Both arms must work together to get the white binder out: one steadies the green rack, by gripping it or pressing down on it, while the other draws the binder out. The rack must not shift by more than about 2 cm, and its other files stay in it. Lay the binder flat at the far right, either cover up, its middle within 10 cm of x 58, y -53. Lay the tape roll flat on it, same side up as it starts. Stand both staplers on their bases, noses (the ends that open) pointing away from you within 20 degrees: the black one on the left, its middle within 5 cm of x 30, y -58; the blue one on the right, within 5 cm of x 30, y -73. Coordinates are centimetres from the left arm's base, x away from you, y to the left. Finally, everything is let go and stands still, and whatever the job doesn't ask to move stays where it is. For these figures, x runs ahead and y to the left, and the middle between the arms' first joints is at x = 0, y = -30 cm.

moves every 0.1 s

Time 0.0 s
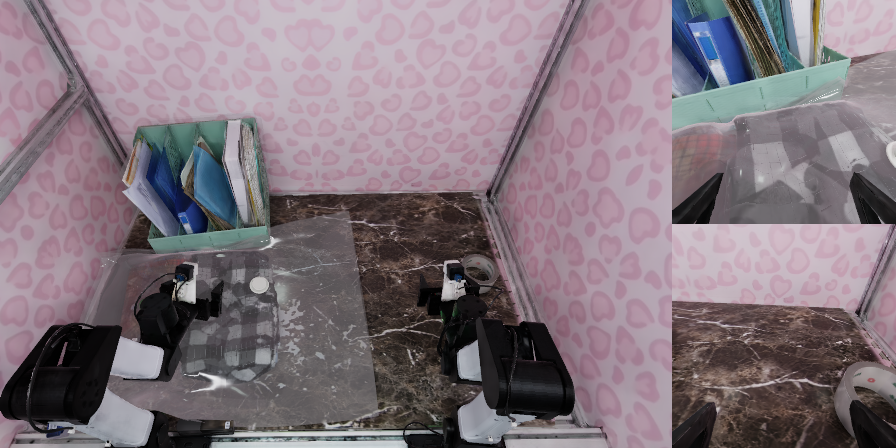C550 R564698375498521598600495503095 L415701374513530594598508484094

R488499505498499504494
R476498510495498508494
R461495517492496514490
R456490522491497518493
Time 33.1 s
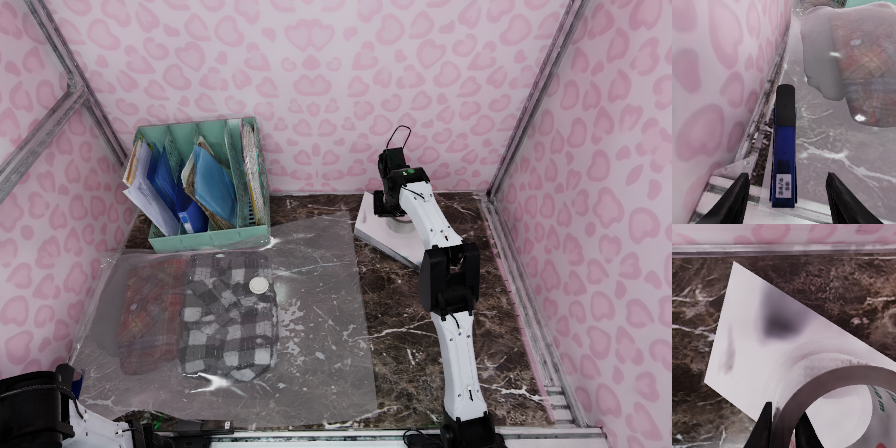C550 R535695425499589545600501501016 L353699294484555582598498521058

R499505498
R500505498
R500505498
R500503499
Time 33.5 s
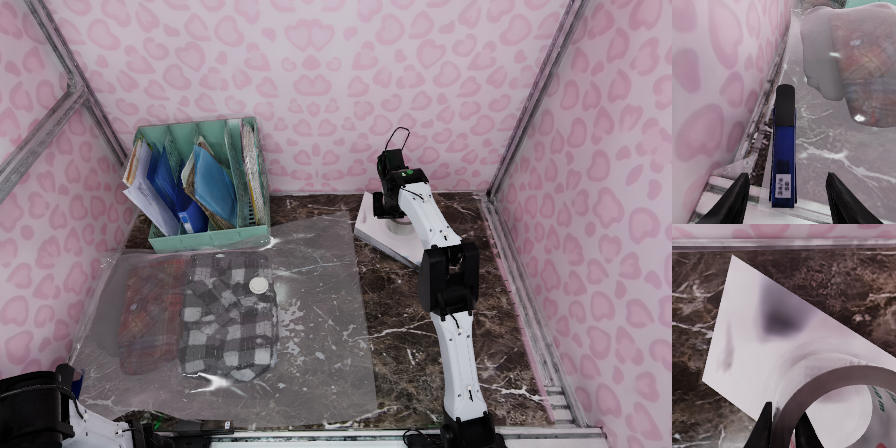C550 R535696425499590544600500501016 L353699294484555582598498521058

hold
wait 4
R500506501 L499508501
R500513502 L498516502500498500500
R500523503 L496526505500497500500
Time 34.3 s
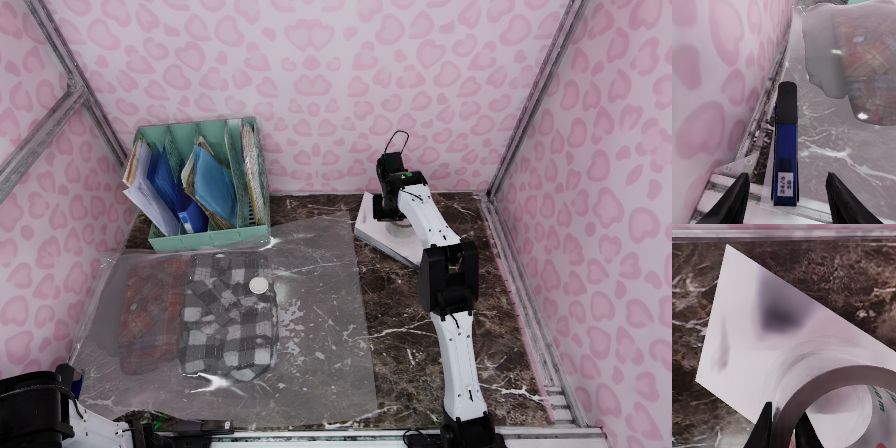C550 R535700424500591542600500501016 L353701294483556581598498522058

R500525505 L497534508500497500500
R499520507503500501490 L495535510
R499514509504500501490 L493532512
R499511504 L491527511501499503500
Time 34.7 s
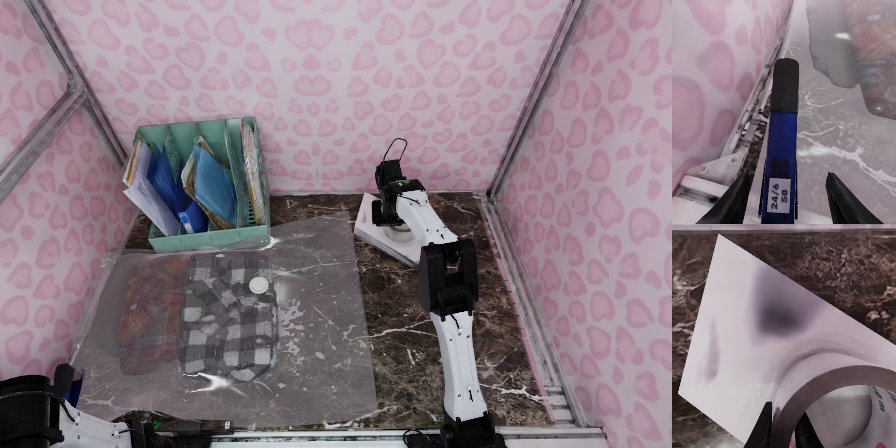C550 R535705426500590544600500501016 L353711297483557580597496524058

R500512500 L491522510501499503500
R501512498499500500515 L493514507502499503500
R501512497498500500515 L495507506502499503500
R501511496498500500524 L497503505503499503500
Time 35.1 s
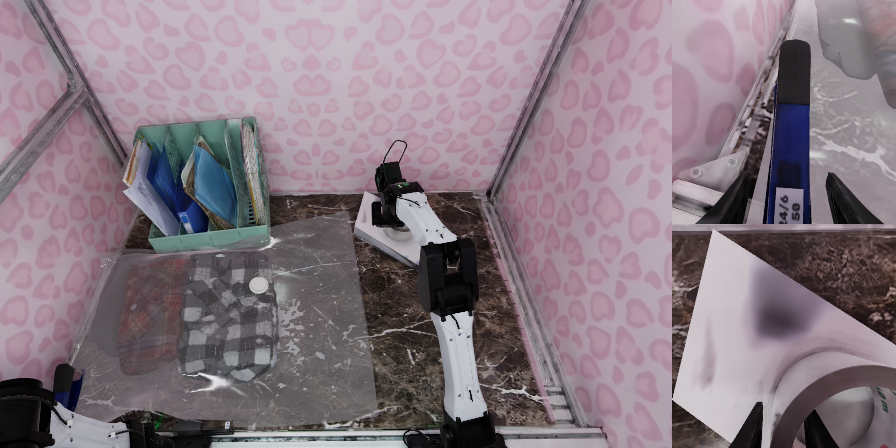C550 R535706426500589545600500501031 L351715297481558579597497525058

R500506498498500500512 L499501506503500502500
R500495498499500500507 L500501507503500501500
R500484497 L501500507504500501500
R500462495 L501500506503500501500
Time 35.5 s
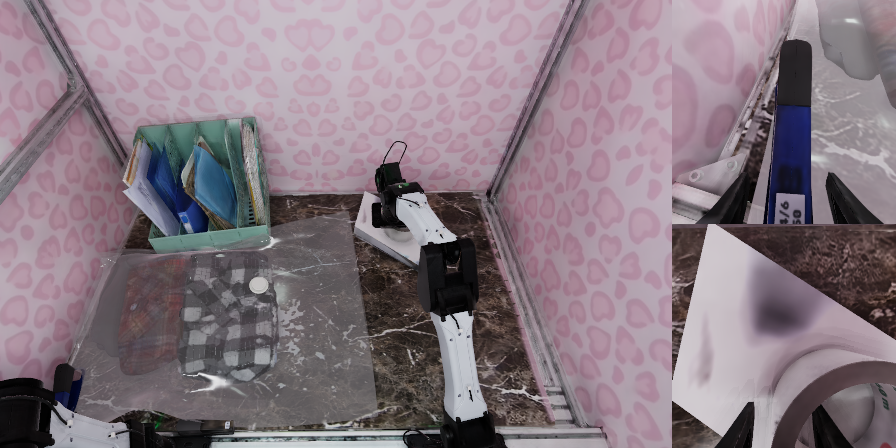C550 R535706425500590544600500501040 L351716298481557580597498525058

R500442495 L500499504
R492439477501493501500 L499499502
R484450456500487501500
R473473428498478500500
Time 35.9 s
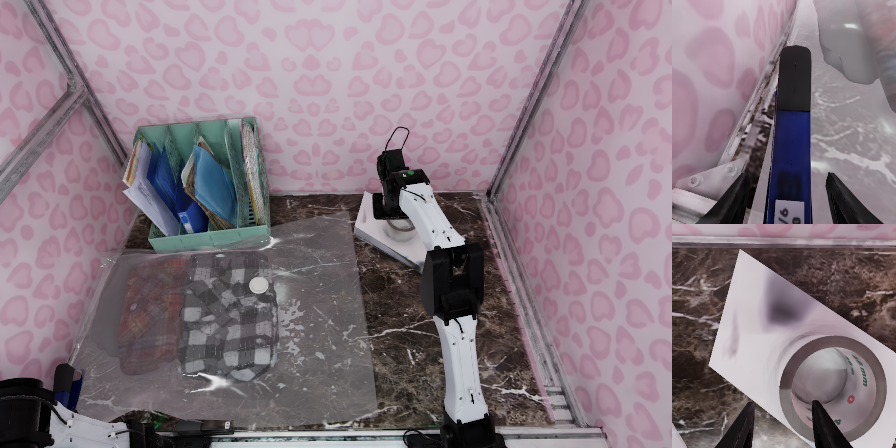C550 R534694418499591542600499505040 L351716299480556581597498525058

R463469423503471502500
R457463426510466505500
R455460433514465508500
R453466436514465508500
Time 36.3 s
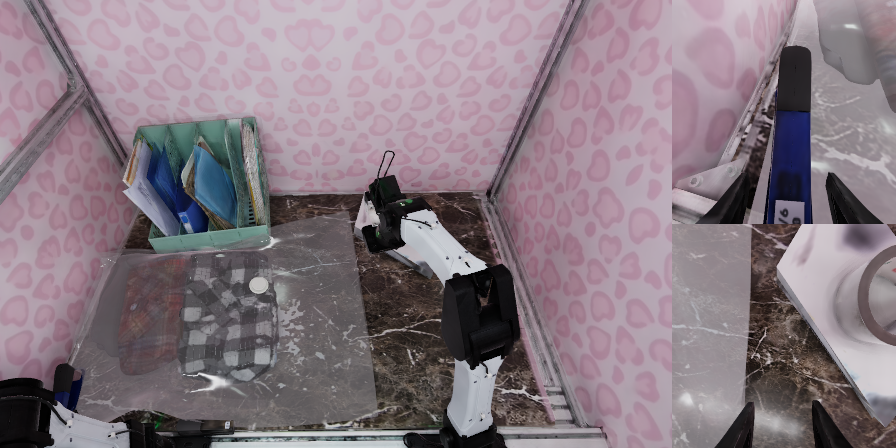C550 R523690390485591539594501534040 L351716299480556581597498525058

R451472436513465508500
R448479435511466507500
R447483434510467507500
R446486434509469507500
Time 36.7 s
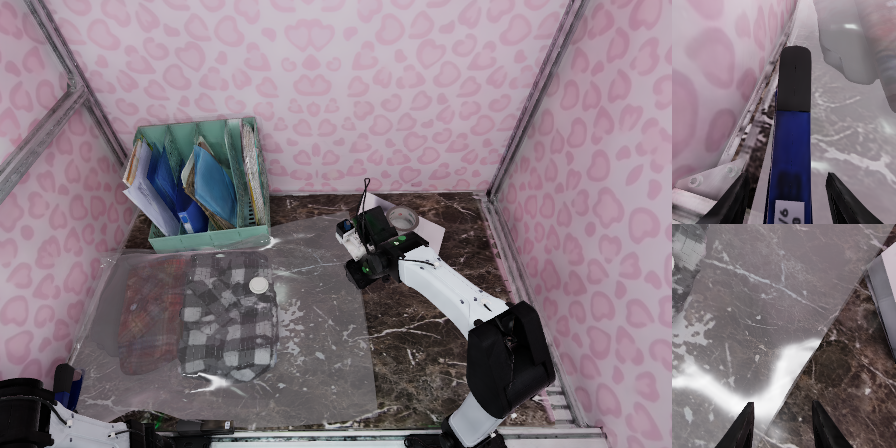C550 R508689367469588536577501563040 L351716299480556581597498525058

R445489435508470508500
R444493436506472508500
R443496437506473508500
R441499439505475508500
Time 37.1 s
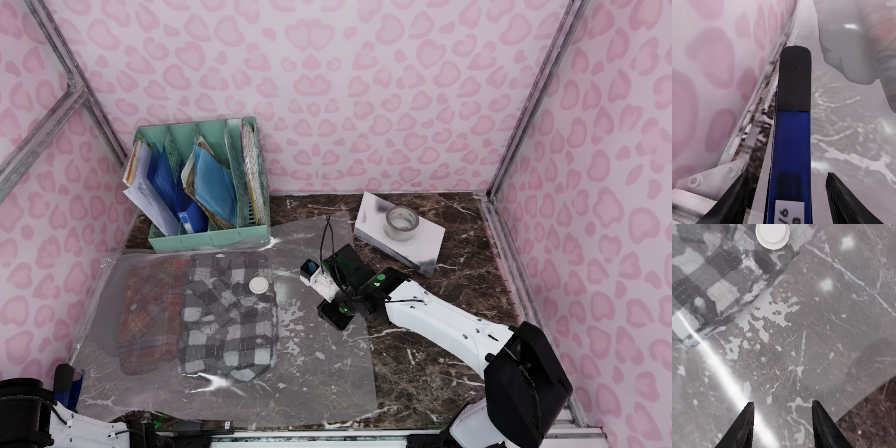C550 R490692345457586527555501584040 L351716299480556581597498525058

R440500440504476509500
R440500443504478509500
R440503445503480509500
R439508445502481508500
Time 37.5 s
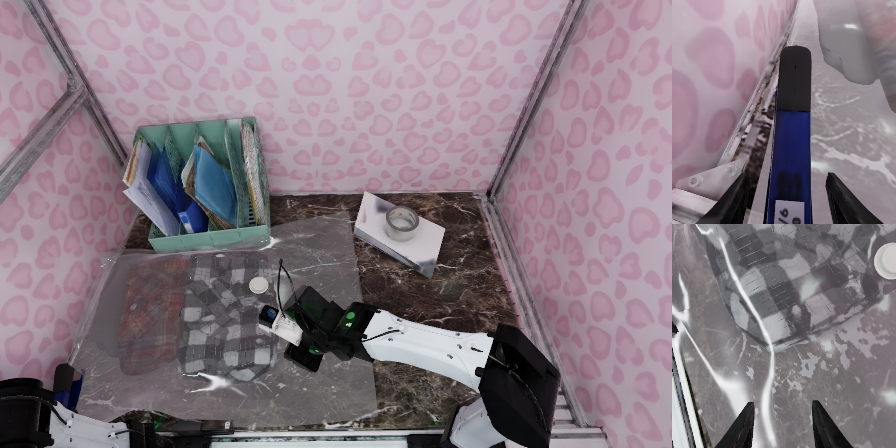C550 R471695324447583515530501595040 L351716299480556581597498525058

R440512445501482507500
R440510446501482507500
R439506447502482508500
R442497456502485509500
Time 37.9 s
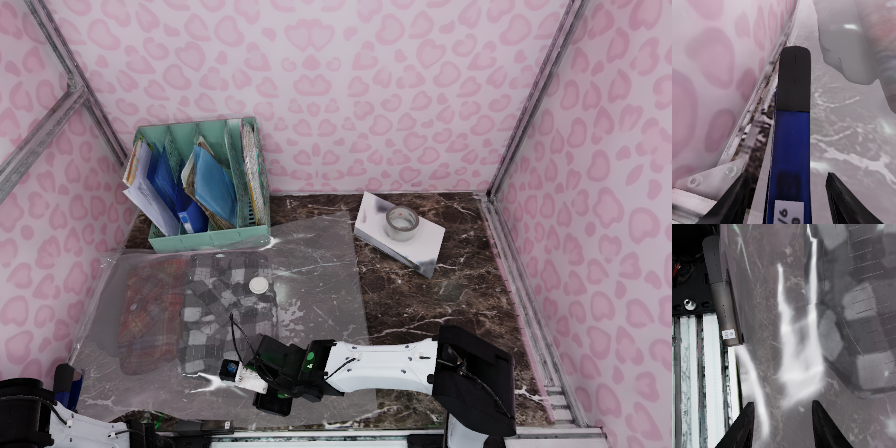C550 R456705304446584502508502600040 L351716299480556581597498525058

R446491463502487510500
R458488475501491509500
R466488482501493508500
R478487490501495507500
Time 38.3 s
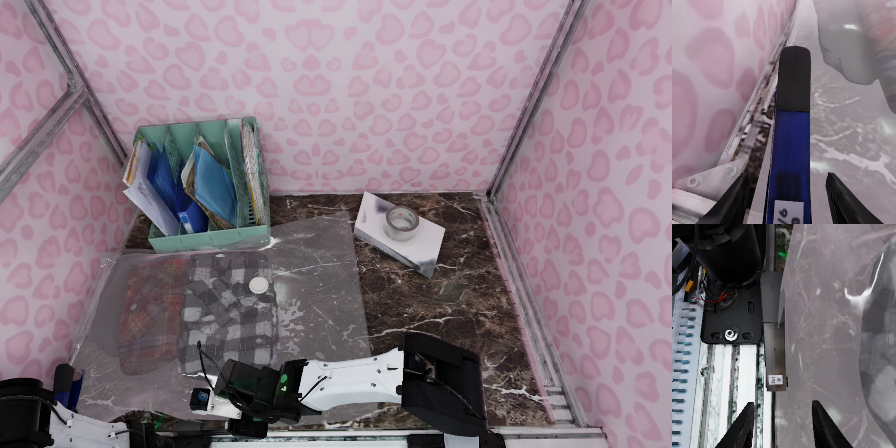C550 R445707295442582498498502600040 L351716299480556581597498525058

R485487495501497506500
R489486499501498505500
R490486500501498505500
R490486500501498505500
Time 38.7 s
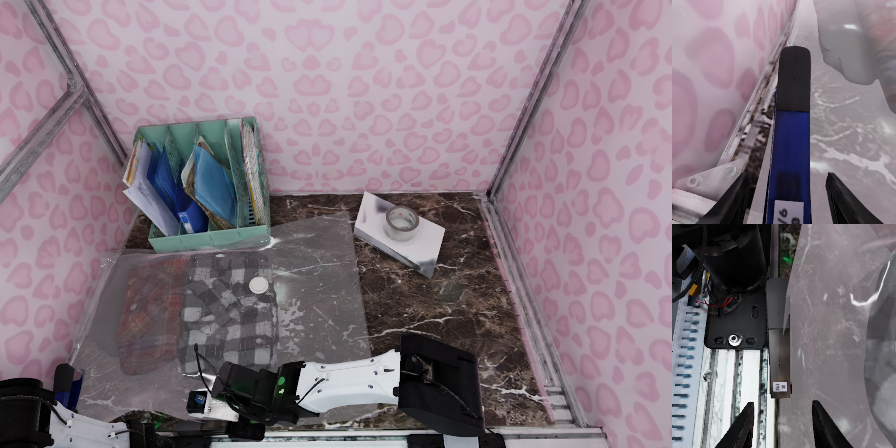C550 R444706294442581497497501600040 L351716299480556581597498525058

R491487500501498505500
R492488500501498504500
R494491499500499503500
R497494499
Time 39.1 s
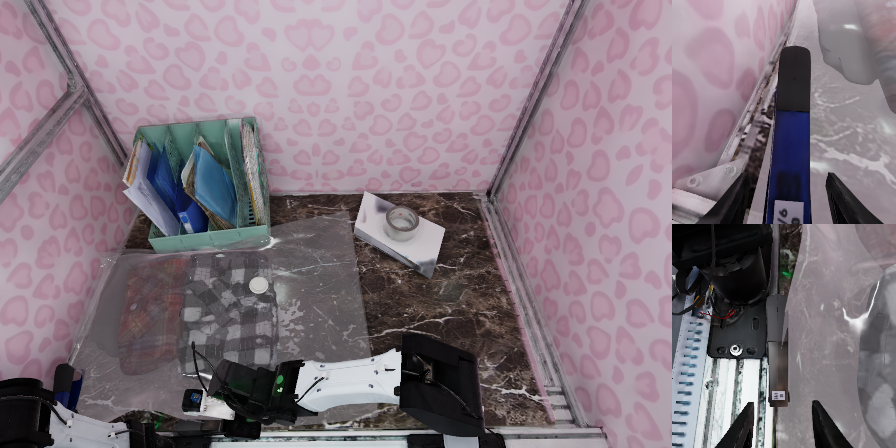C550 R441704295439579498497500600040 L351716299480556581597498525058

R499497499
R501499499
R501499498
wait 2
R498505498 L500500500500500500484
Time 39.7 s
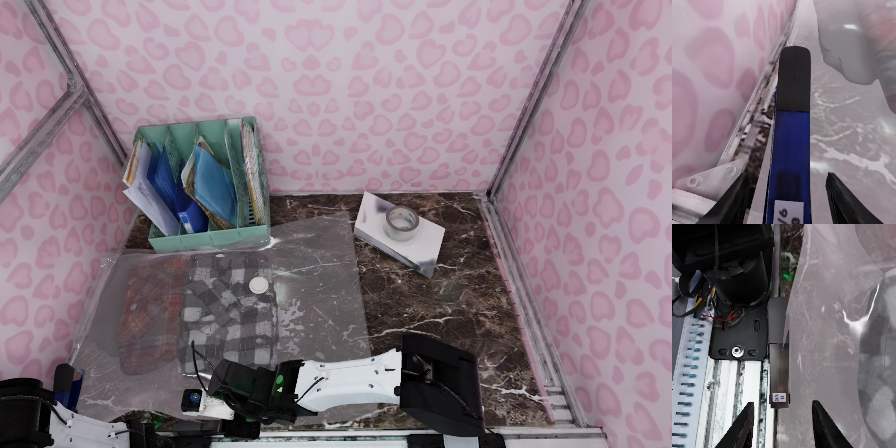C550 R441704295439579497496500600040 L351716299480556581597498525055

R495512497 L500500500500500500484
R492521496 L500500500500500500477
R489530496 L500500500500500500485
R489535497 L500500500500500500464
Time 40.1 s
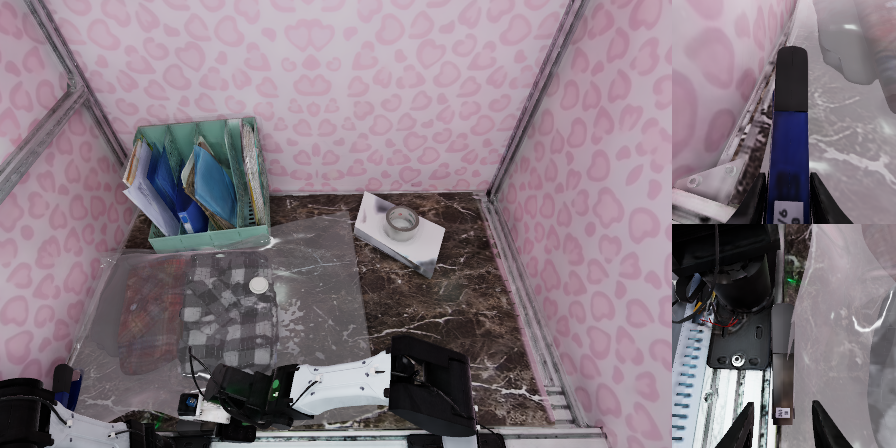C550 R438708293438578497495500600040 L351716299480556581597498525033

R488534499 L500500500500500500468
R488526500 L500500500500500500468
R487520501 L500500500500500500469
R490511501
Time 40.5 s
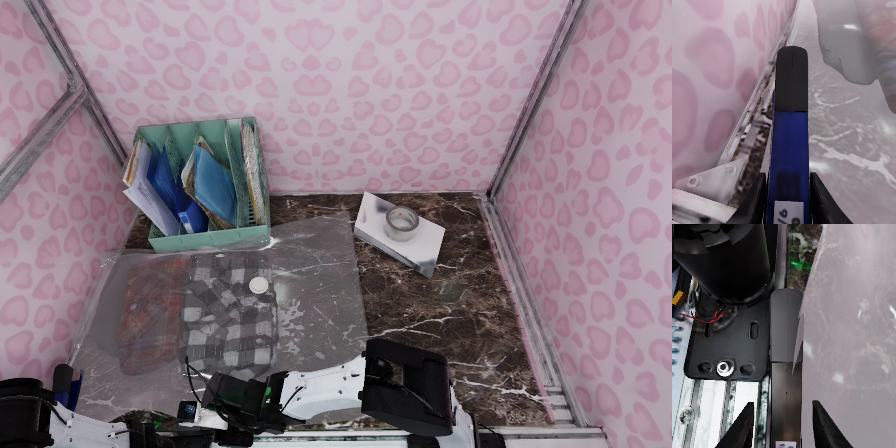C550 R436716293439579496494501600040 L351716299480556581597498525033

R492506501
R496504501
R497504501
R499506501
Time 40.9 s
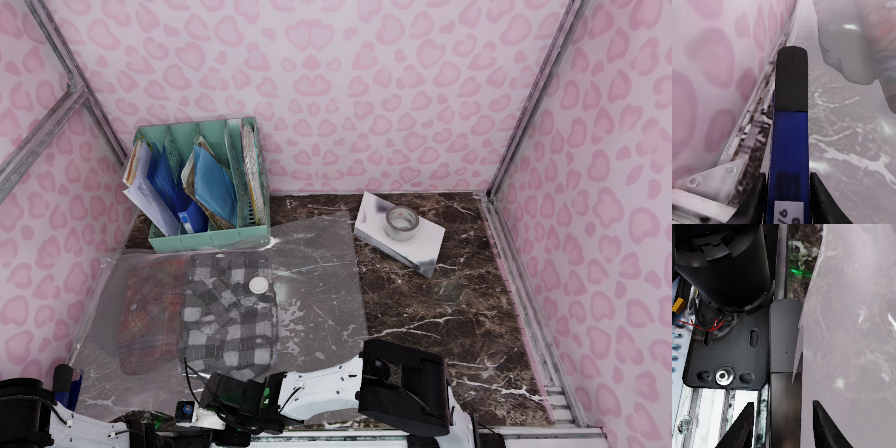C550 R435715293438578496494500600040 L351716299480556581597498525033

R499506501500503499500
R500506501
R500505502
R500502502
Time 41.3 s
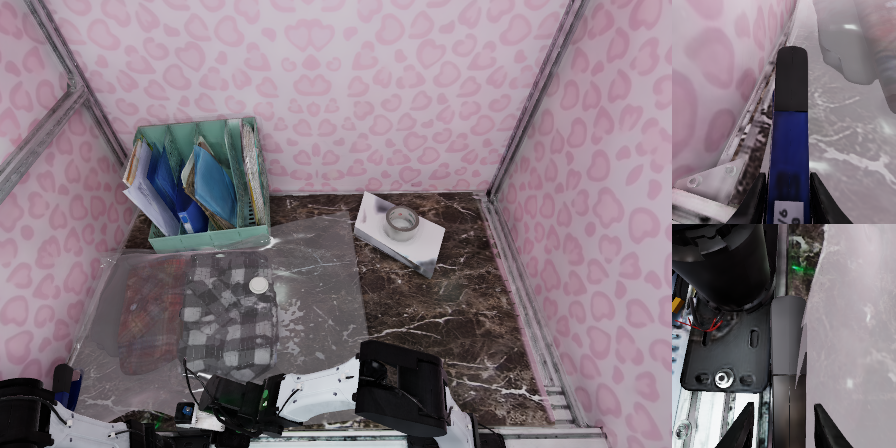C550 R434717292438579496496501600040 L351716299480556581597498525033

R500501503
R500500502
hold
hold
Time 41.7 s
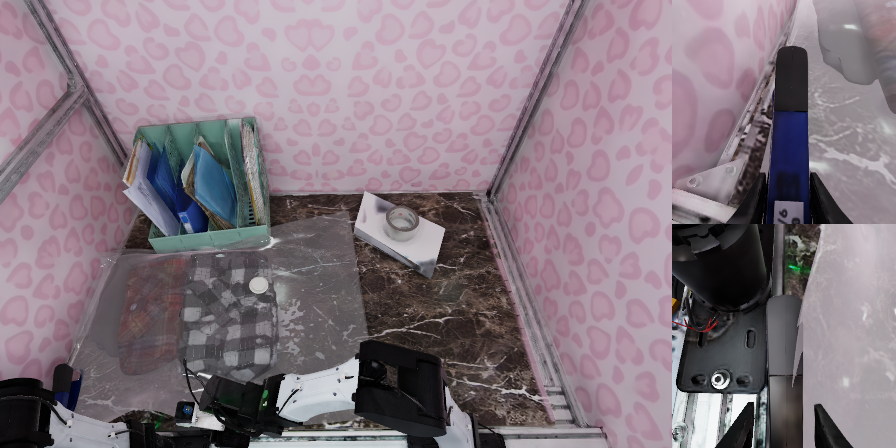C550 R434717293438579497497501600040 L351716299480556581597498525033

hold
R500500500500500500460
R500500500500500500460
R500500500500500500480
